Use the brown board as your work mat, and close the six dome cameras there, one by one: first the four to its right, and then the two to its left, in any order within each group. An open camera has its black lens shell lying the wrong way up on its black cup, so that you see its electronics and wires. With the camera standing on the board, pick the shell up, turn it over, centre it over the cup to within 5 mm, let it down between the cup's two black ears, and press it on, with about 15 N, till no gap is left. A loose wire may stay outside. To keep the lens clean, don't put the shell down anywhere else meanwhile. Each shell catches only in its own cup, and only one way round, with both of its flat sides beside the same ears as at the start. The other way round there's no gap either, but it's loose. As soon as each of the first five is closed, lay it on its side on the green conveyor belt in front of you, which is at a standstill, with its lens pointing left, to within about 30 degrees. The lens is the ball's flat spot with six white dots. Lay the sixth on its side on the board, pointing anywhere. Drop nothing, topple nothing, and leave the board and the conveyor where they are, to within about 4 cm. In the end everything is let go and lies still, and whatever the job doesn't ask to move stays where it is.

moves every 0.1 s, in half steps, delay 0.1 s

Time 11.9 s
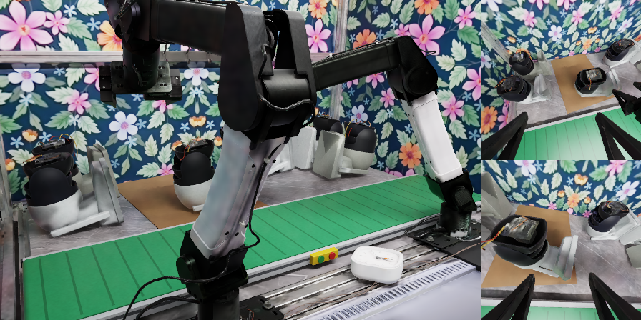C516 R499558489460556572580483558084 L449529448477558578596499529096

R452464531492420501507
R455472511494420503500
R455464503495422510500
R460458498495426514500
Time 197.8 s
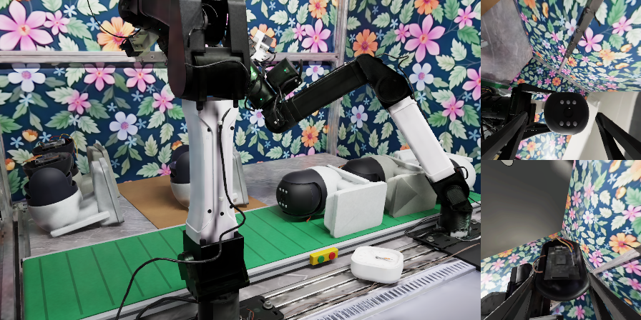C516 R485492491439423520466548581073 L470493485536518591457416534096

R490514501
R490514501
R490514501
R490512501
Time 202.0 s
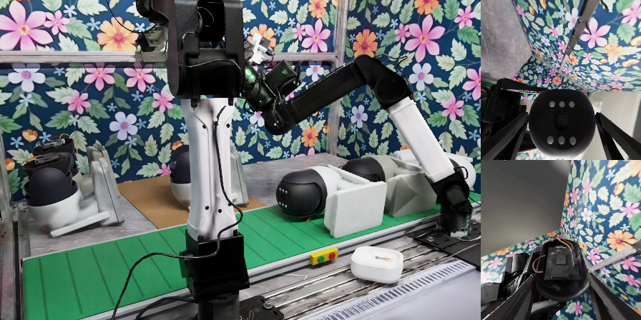C516 R483494491437425520467549581073 L477491492537519591459416535093

L500500500500500500491
L500500500500500500491
R502496500
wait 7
R502498500500500502514
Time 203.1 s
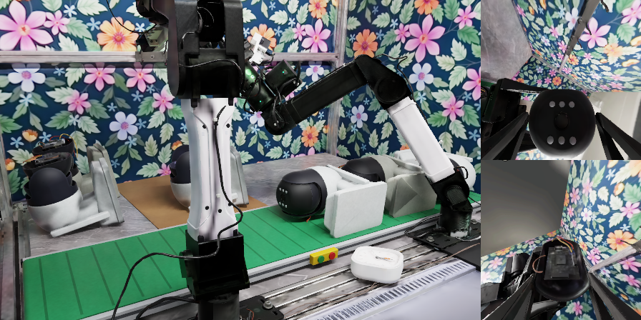C516 R483494491437425520467549581073 L477491492537519591458416535093

R502496500500500502505
R519494510500500500519
R532496521500500498514
R538498524505496490510
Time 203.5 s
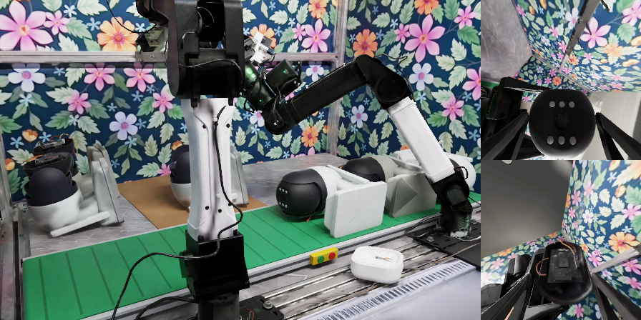C516 R485493491438424519466548581091 L477491492537519591458416535093

R540496524510496483500
R532500521515494475500 L494524501498502516490
R517510514517492470500 L487550505497504532490
R501524508518490462500 L477588508492508553490
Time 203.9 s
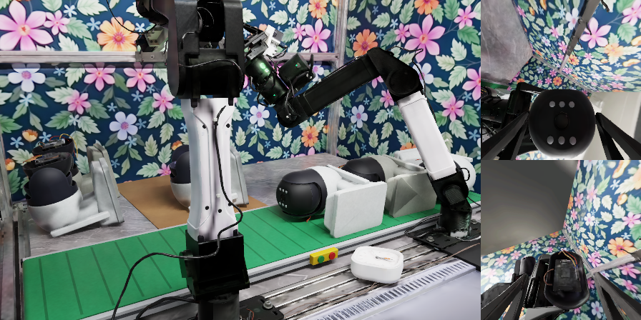C516 R492490494436425514467544584096 L476492492537521590461415535093

R491538509519490456500 L469616509491512567490
R487550511521490450500 L461636508490514577490
R489552513521490450500 L455644507489516581490
R491556513524490448500 L453634505491520586490
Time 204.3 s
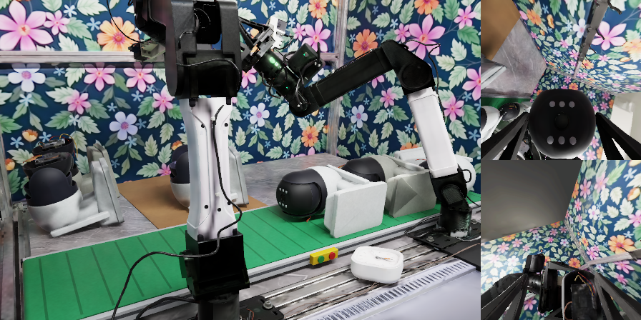C516 R494489496425434502469538587096 L473507494534535587489409541093

R491562513524492448500 L453624503493522588490
R491572513524490446500 L458610500493526588490
R490580515526490444500 L462604498491528586490
R490596517526490440500 L468592499491530586490
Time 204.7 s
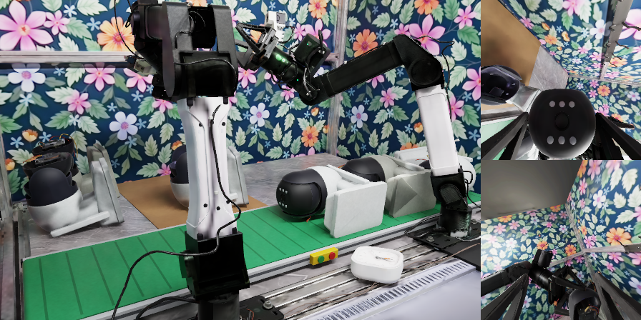C516 R495493498414450490472531591096 L467525495526551582528415544093

R490604517529490439500 L474588497489530585490
R492624517535488435500 L480580496487530583490
R494638517539488434500 L488574497485530581490
R498660516544486430500 L490564497484530577490
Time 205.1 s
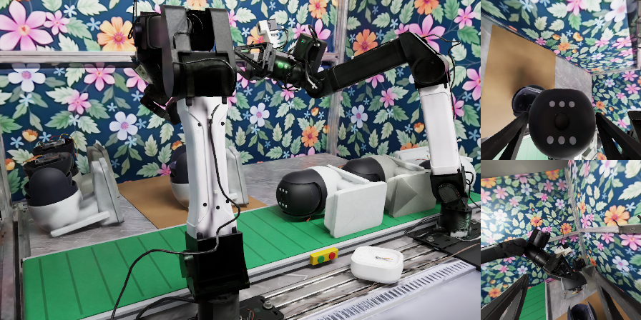C516 R494507501405478480475523594096 L462537495514563577564435542093

R501680514546486428500 L490558497484526573490
R505692513544486428500 L490552497485524567490
R507704513540486428500 L490550497486520561490
R511692511531488435500 L494550499491516545490
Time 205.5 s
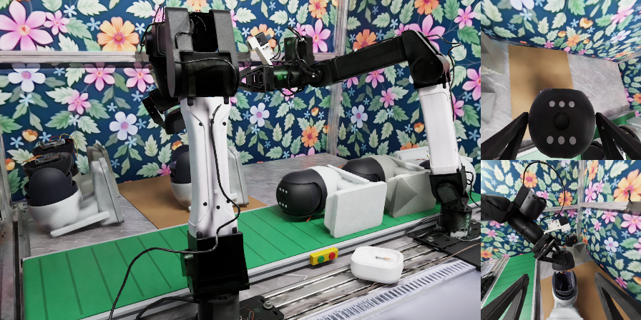C516 R494524503404510474474506596096 L462545494502571570586463536093

R515670510522492444500 L496550504497510530490
R517620508512496459500 L496532504502506518490
R513578507507498473500 L495506508505504513490
R509550507502500482500 L495484510509502511490
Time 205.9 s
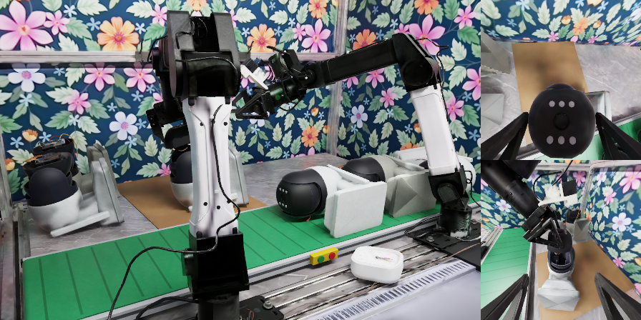C516 R495542503410534472470500595096 L462554493497576565591475533093

R507542507499502486500 L497482510509502509490
R505542507497502488500 L499484506507502507490
R505540507495502487500 L502486504507504507490
R503536506495502489500 L502488502506502505490
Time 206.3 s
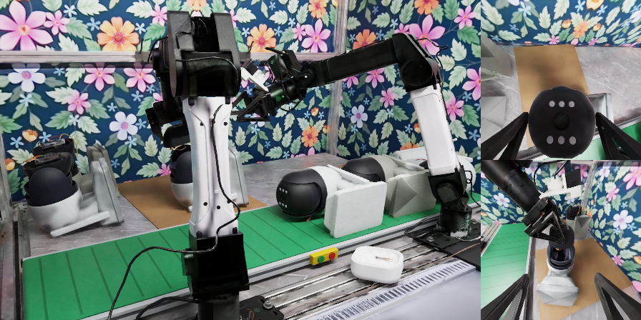C516 R496544503411537472469498595096 L462554494495574567592477532093

R503528506495502491500 L502490500
R502514504 L502488498
L500488498
L500490496
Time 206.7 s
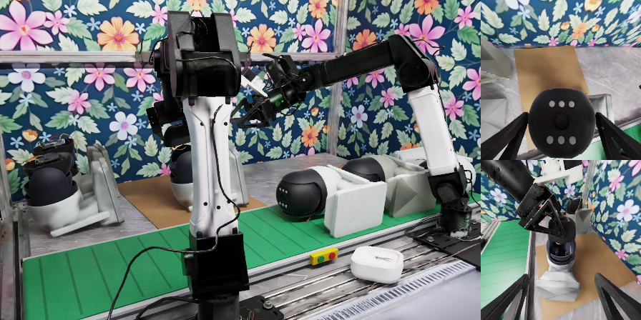C516 R496548504413540472470502595096 L462554495494573568593478531093

L500492496
hold
hold
hold
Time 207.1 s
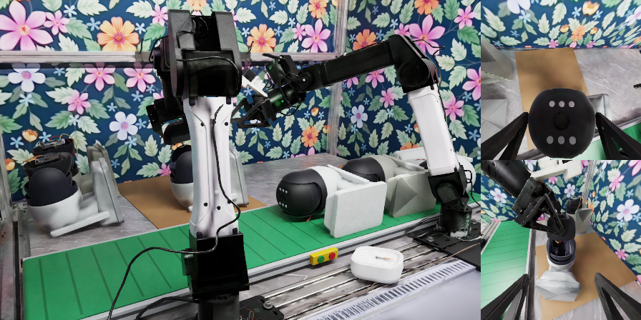C516 R496548504413540472470502595096 L462552494494572569593478531093

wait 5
L502520502504500504490
L504536502507498511490
L504532502507498509490
L503504510509500509490
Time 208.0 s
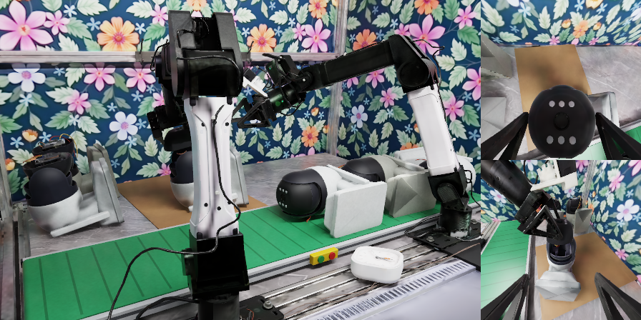C516 R496548504413540472470502595096 L463558493493573568593480531093

L496480516511500507490
L497484512508500505490
L499488508
L500490504
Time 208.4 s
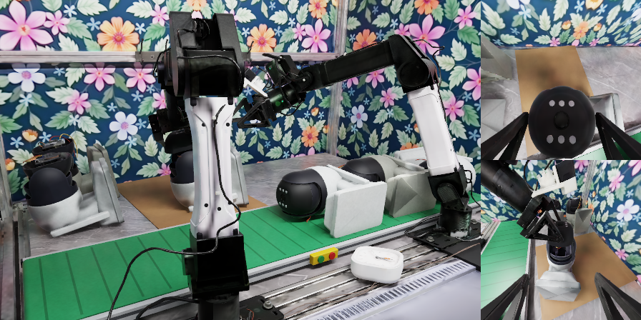C516 R496548504413540472470502595096 L463558494491571570593481531093

L502492504
L502494502
L504506502
L504520502
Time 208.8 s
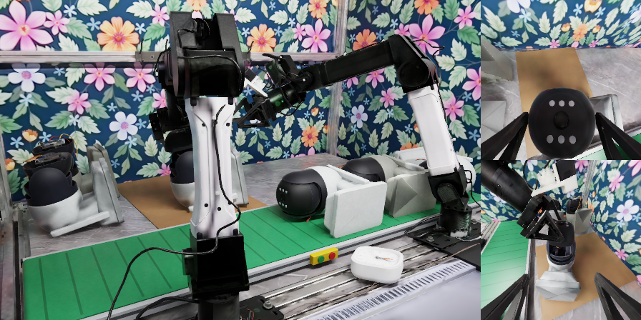C516 R496548504413540472470502595096 L463557495490570571593482531093

L504522500
L502516500
L500506502
hold
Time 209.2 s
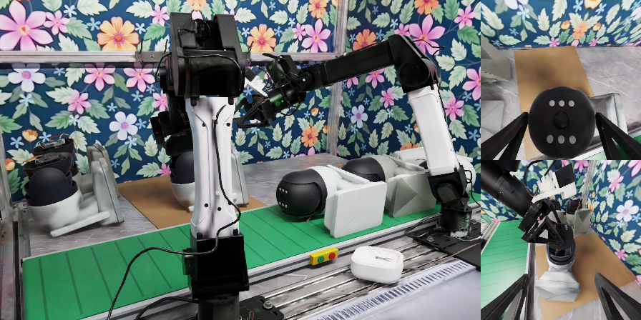C516 R496548504413540472470501595096 L463559495490570571594482530093

L500504500
L500506500
L500506500
L500504500
L500504500
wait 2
L500504500
L500504500
L502516500
L504528500
L506538501
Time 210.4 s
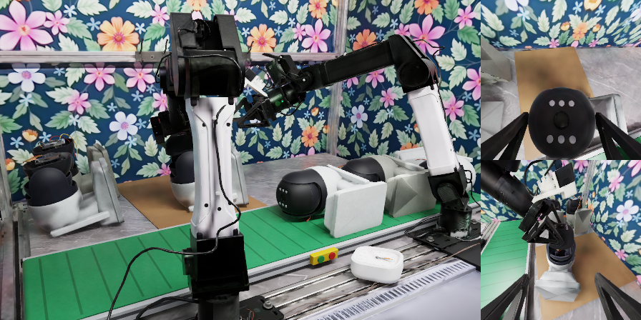C516 R496548504413540472470502595096 L463560495490569571594482530093

L506536503502500500490
L503522506
L501512506
L499502506
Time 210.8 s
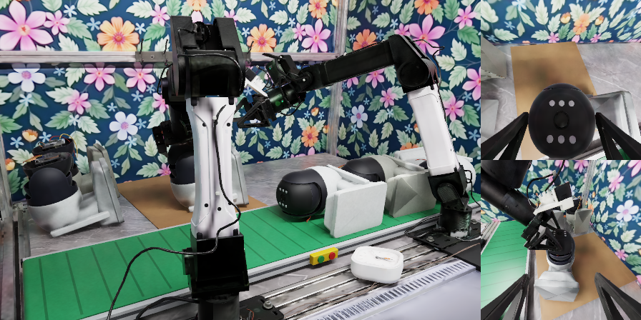C516 R496548504413540472470502595096 L464565494491570571594482530093

L499502506
L500504504
L500504502
L510546485486500495490
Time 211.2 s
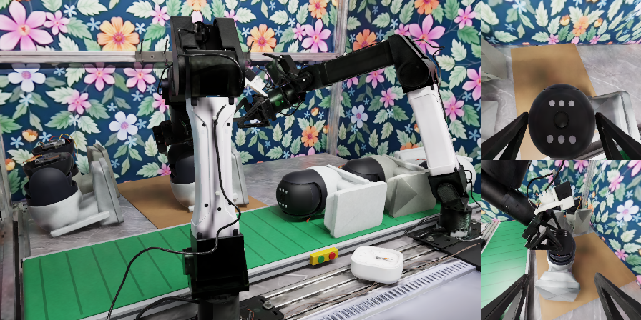C516 R496548504413540472470502595096 L464565495490569572594482530093

L520590466471502491490
L530626441455502485490
L539652420440504482490
L548678392424506476490
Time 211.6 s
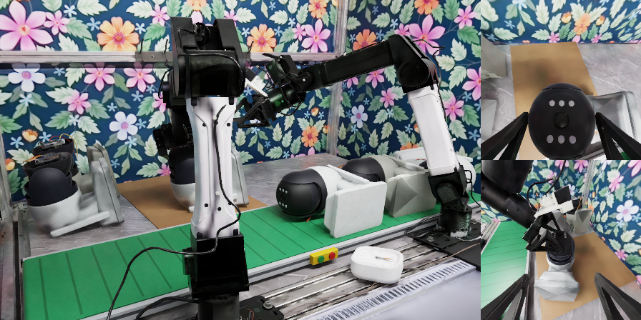C516 R496548504413540472470502595096 L465567494490569571593482531093

L556706367408508472490
L564720350401508469490
L570736330391508466490
L574742311383508463490
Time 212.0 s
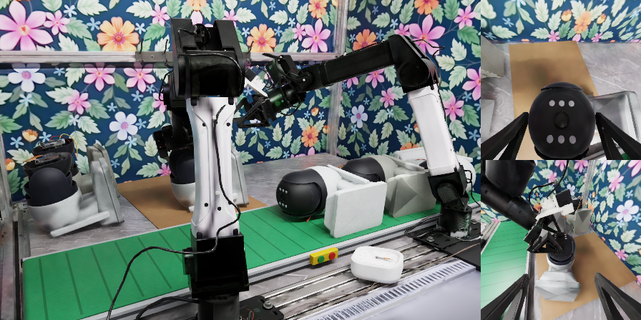C516 R496548504413540472470502595096 L465568495490570571593482531093

L580754295375510463490
L585760284369510460490
L589762272366510460490
L571712323393508467490
L552672371418506475490
L536624411442506482490
L519586450463504490490
L508520483488500497490
L497456512512498503490
L497454512512498503490
L499454514512500503490
L501468508508500501490
L504482502502502500490
L504482502
L504482502
L504480502
L504482502
L504482502
L504482502
L502482502
L500484502
L500484504
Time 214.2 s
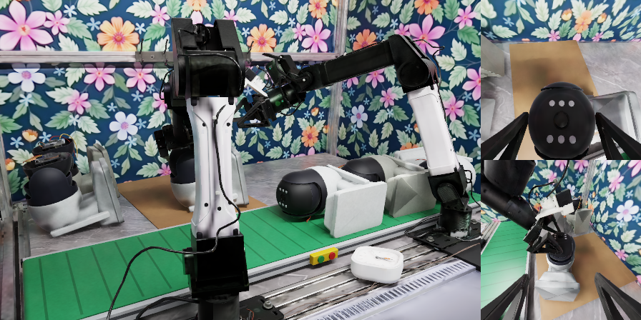C516 R496548504413540472470502595096 L465568494490570570593482532093

L500484504
L500484504
L499484506
L499486506
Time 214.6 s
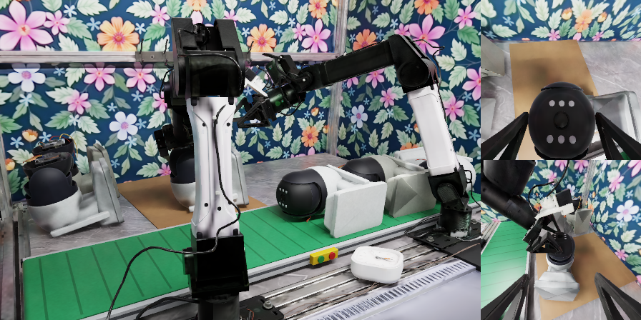C516 R496548504413540472470502595096 L465568494490571570593482531093

L499486506
L499486506
L499486506
L499486506
L500488504
L500488504
L498490504
L498492504
L498494504
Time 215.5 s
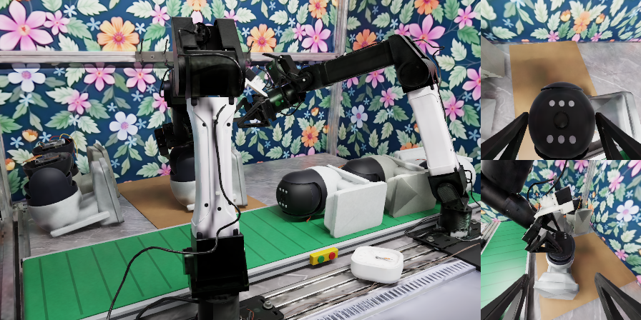C516 R496548504413540472470502595096 L465567494490570571594482531093

L498496504
L498496504
L498496504
L500496504
L500496504
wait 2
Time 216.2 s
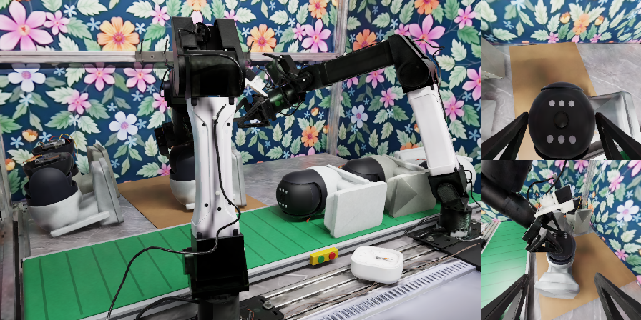C516 R496548504413540472470502595096 L465566495490569571594482530093

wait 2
R530486503500514496500 L495534487490500497490
R560472506501526490500 L491568473481500494490
R604450509500548484500 L505604452465502488490
R635420518504562482500 L518642429450504483490
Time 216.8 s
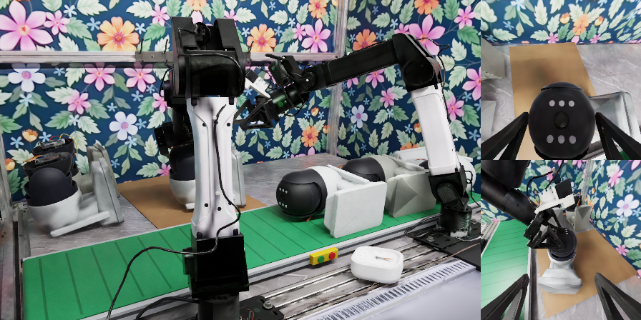C516 R500548504413543476475504597096 L465566495490569571594482530093

R652414524502574480500 L525660414440504482490
R656426529501578476500 L533678401430504478490
R650460528495576473500 L524642428447504484490
R642484527491574471500 L513604453463502490490
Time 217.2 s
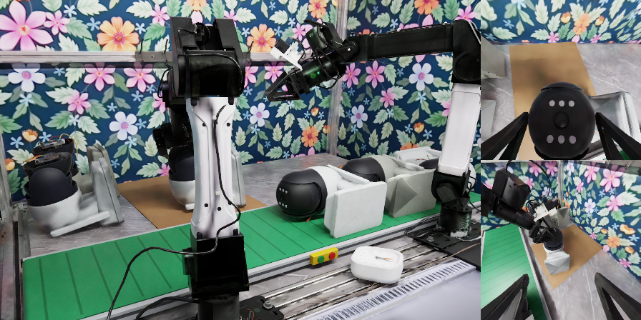C516 R521529504411546504505500600096 L464566494491570571593481531093

R618506525491562475500 L501560476480500496490
R598512522492550477500 L490518499498500502490
R566520519494536483500 L492518499498500502514
R542522517495524487500 L492520497
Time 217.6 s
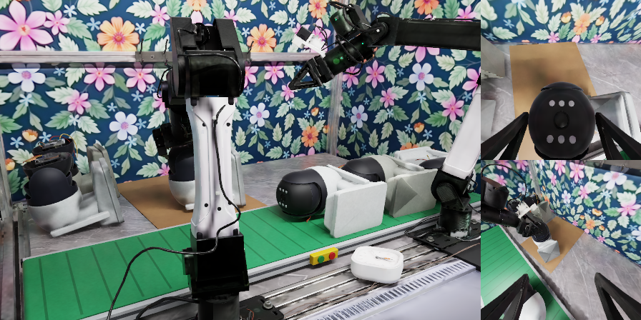C516 R536524506419552525530501595096 L464566495491569572593481530093

R527518513497516492500 L489490487
R521514510499512494500 L491474467488500499500
R519512508501510494500 L502478440496496502500
R519510508501510494500 L515496417501494506500
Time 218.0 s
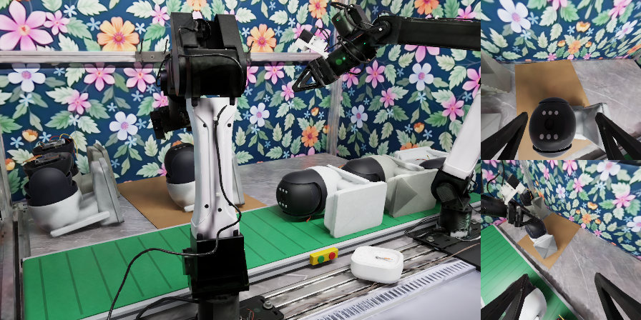C516 R538526507422555528535502594096 L463551498488557581594480528096

R515508506500508496500 L553554401511492509500
R512502503 L580600406517490510500
R506500503 L605646425517490508491
L607652443521486508491
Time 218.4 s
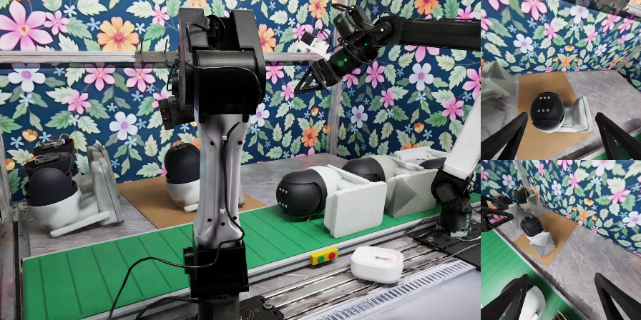C516 R540527508424557531538501592096 L474544484486537592595481523094

L588644469521484508482
L572636486521482508482
L535616510514482505489
L510612521505484507500
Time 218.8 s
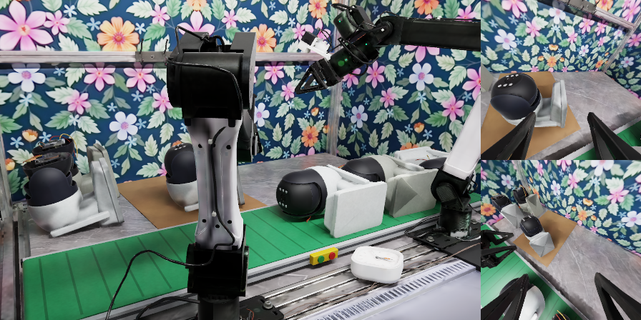C516 R540527508424557531539501592096 L495558481488519597596479516072

L489588511497486506500
L485580494487488505500
L484580484479490506500
L486596482471492507500
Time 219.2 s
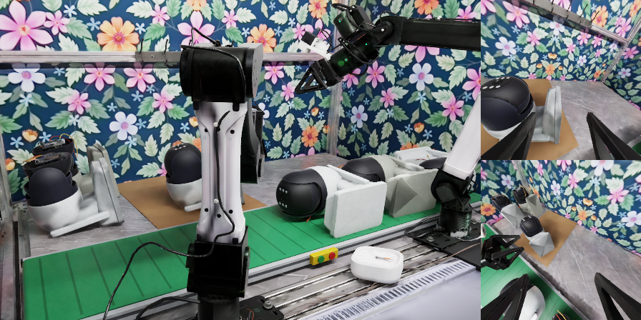C516 R540527508424557531539501592096 L496558485484505599596476517071

L488606483467492509500
L488612483463494508500
L492608483465496508500
L496584485471498507500
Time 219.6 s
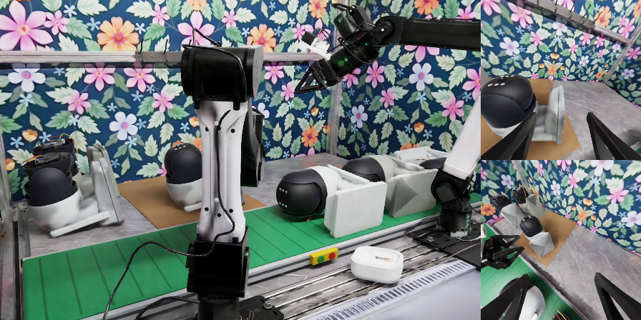C516 R540527508424557531539501592096 L495562484481508598595477520071

L497554492479498506500
L498530496487500505500
L500516498492500503500
L500510498
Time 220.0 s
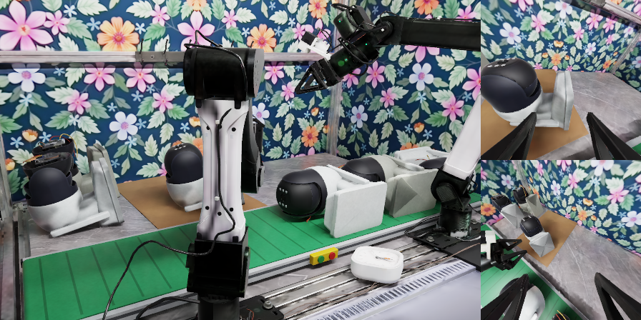C516 R540527508424557531539501592096 L494570483480516597595481523071

L500506498
L500500500
hold
hold
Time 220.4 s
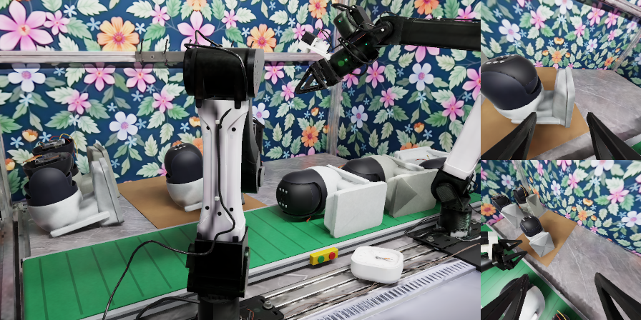C516 R540527508424557531539501592096 L494571482480519596596482523071

L497502528
L494506556502502498500
L489504585
L485488603510502497500
L484476595512502497500
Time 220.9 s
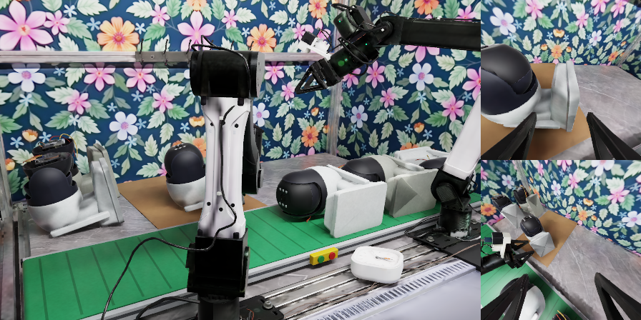C516 R540527508424557531538501592096 L493576489480523595596484524071

L487476581512504497500
L493476550510504499500
L497478530508504499500
L498476516508504499500
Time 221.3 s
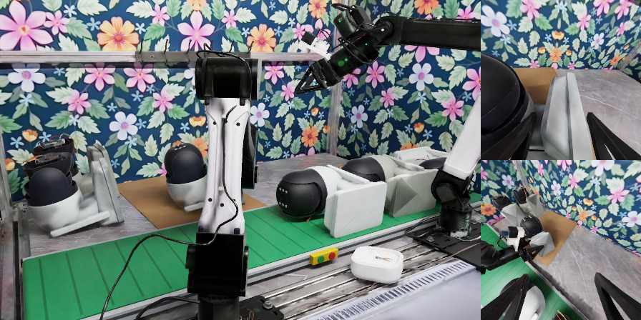C516 R540527508424557531538501592096 L492577500480521596596483524071

L498476516508502499500
L496476516508502499500
L496476516508502499500
L497480512506502499500
L497486508
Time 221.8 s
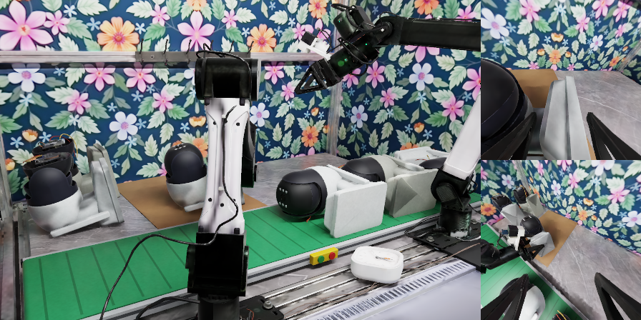C516 R540527508424557531538501592096 L491575501480519596596482523071

L500492504
L500494502
L500496502
hold
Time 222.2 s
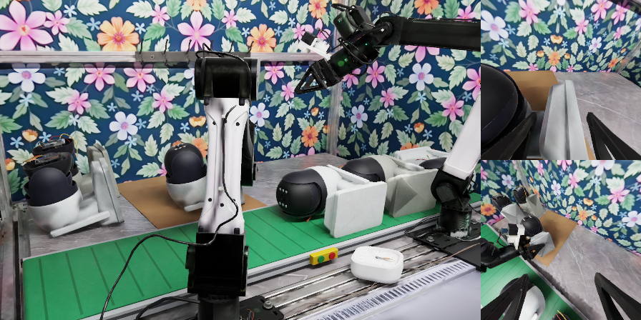C516 R540527508424557531538501592096 L491574502481519596596482522071

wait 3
L500498500502498500460
L500498500502498500460
L500498500500500500460
L504498500500502500460
